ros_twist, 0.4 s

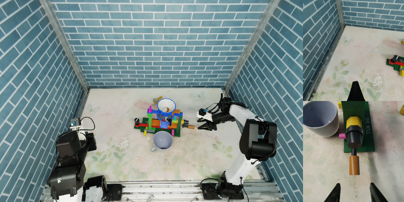R 336 -236 118, 9 71 -70, 99 -14 -2, 45. L 187 343 296, 84 18 -51, 21 -98 0, 0. Camera -126 62 903, 64 -1 -77, -1 -100 1

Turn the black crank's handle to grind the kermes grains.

right_twist: {linear: {x: 0.005, y: 0.051, z: -0.052}, angular: {x: -0.02, y: -0.02, z: 0.00}}
right_gripper: {position: 0.046}
left_twist: {linear: {x: 0.000, y: 0.000, z: 0.000}, angular: {x: 0.00, y: 0.00, z: 0.00}}
left_gripper: {position: 0.000}
